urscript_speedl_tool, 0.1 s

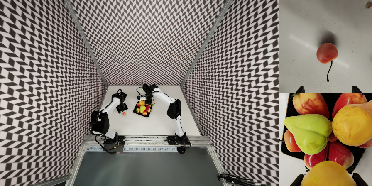R 73 742 457, -15 99 -2, 5 3 100, 53. L -181 778 378, 0 100 0, 85 -1 53, 55. Camera 882, -1 78 63, 100 1 0

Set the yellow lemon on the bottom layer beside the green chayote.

speedl(in_tool([-0.022, 0.018, 0.109, 0.00, -0.34, -0.32]), a=5) # right
rq_move(116) # right
speedl(in_tool([0.017, 0.002, 0.107, 0.00, 0.00, 0.00]), a=5) # left
rq_move(102) # left
